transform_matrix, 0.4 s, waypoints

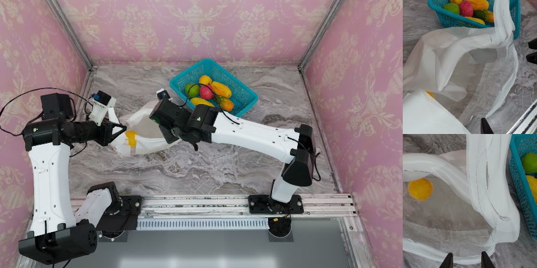R 216 74 241, 55 33 -76, 52 -85 0, 26. L 196 237 262, 50 -56 -66, -57 -79 24, 20. Camera -164 -15 872, 48 -1 -88, -1 -100 1
right matrix: 0.650 0.522 0.552 0.216 0.402 -0.853 0.334 0.074 0.645 0.005 -0.764 0.241; gripper: 0.026
left matrix: 0.654 -0.566 0.502 0.196 -0.250 -0.788 -0.563 0.237 0.714 0.243 -0.656 0.262; gripper: 0.020

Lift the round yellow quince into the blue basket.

right matrix: 0.635 0.533 0.559 0.217 0.436 -0.845 0.310 0.127 0.638 0.047 -0.769 0.179; gripper: 0.022
left matrix: 0.652 -0.570 0.499 0.196 -0.250 -0.783 -0.569 0.237 0.716 0.247 -0.654 0.262; gripper: 0.009
